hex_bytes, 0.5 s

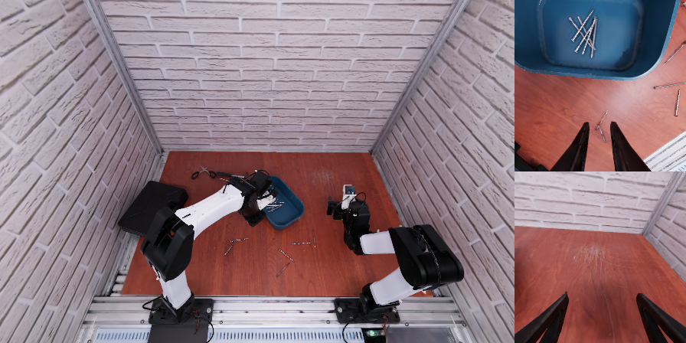R 365 791 503, 8 36 93, 99 -10 -5, 89. L -3 769 406, 13 98 17, 63 5 -78, 28. Camera 882, 1 77 64, 100 -1 0

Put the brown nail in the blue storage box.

80080080080080080000029B7F793180A74F605AE1
